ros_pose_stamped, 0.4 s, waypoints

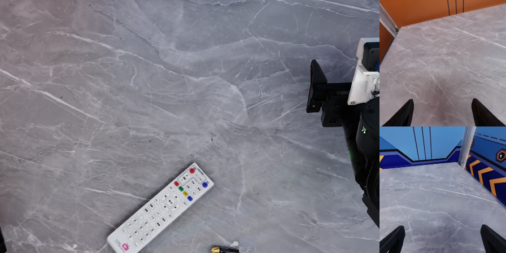R 375 -335 98, 90 -30 -33, -30 -95 5, 93. L 352 282 97, 86 11 -49, 0 -98 -21, 76. Camera 150 -3 768, 30 -10 -95, -32 -95 0
right_pose: {position: {x: 0.3745, y: -0.3346, z: 0.0976}, orientation: {x: 0.807, y: -0.110, z: 0.570, w: 0.108}}
right_gripper: {position: 0.0934}
left_pose: {position: {x: 0.3523, y: 0.2820, z: 0.0966}, orientation: {x: -0.863, y: 0.053, z: -0.495, w: 0.092}}
left_gripper: {position: 0.0758}

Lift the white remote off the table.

left_pose: {position: {x: 0.3112, y: 0.1942, z: 0.1022}, orientation: {x: -0.890, y: 0.279, z: -0.359, w: 0.025}}
